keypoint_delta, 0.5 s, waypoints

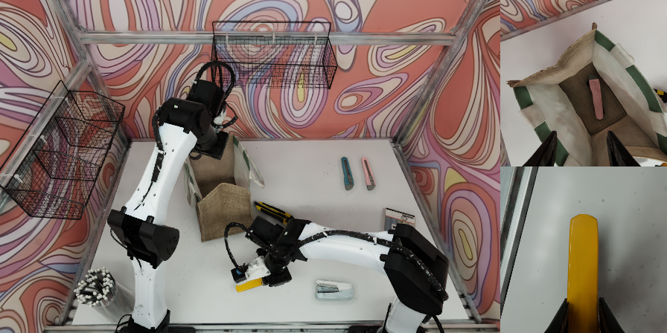R 39 831 268, -27 96 -11, -34 1 94, 29. L -106 589 543, 5 89 45, 95 9 -29, 47. Camera 888, 0 77 63, 100 0 0

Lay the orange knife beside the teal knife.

R582493602477500565519499512 L589537374524503469529503508
